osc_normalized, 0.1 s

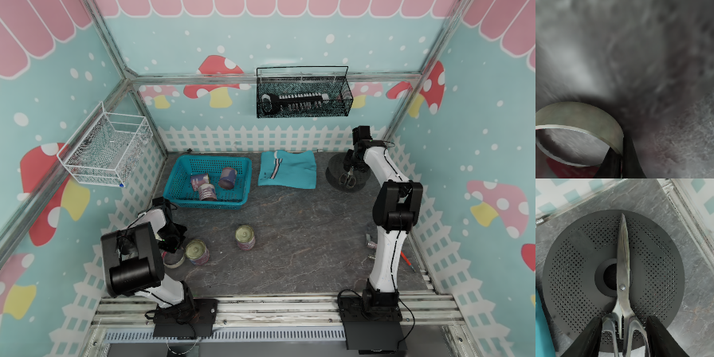R 541 -355 134, 44 -23 -87, -48 -88 -1, 37. L 222 381 19, 0 0 -100, 94 -33 0, 4. Camera -118 42 881, 62 -1 -79, -1 -100 1

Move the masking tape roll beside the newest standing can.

[0.000, 0.000, 0.000, 0.000, 0.000, 0.000, 0.19, -0.003, 0.000, 0.092, 0.000, 0.007, 0.001, 1.00]
